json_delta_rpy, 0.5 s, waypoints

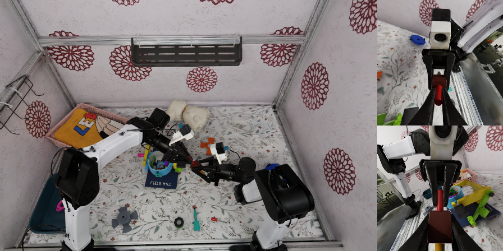R 268 -88 181, 19 98 4, 89 -16 -42, 30. L 285 -59 206, -36 -83 -42, -88 15 45, 11. Camera -136 -55 900, 65 -1 -76, -2 -100 0

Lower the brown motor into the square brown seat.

{"right": {"position": {"x": 0.5, "y": 0.0, "z": 0.2}, "rotation": {"roll": -0.2, "pitch": 0.3, "yaw": 0.0}, "grip": 0.51}, "left": {"position": {"x": 0.8, "y": -0.5, "z": 2.0}, "rotation": {"roll": -0.2, "pitch": -0.9, "yaw": -0.4}, "grip": 0.00}}
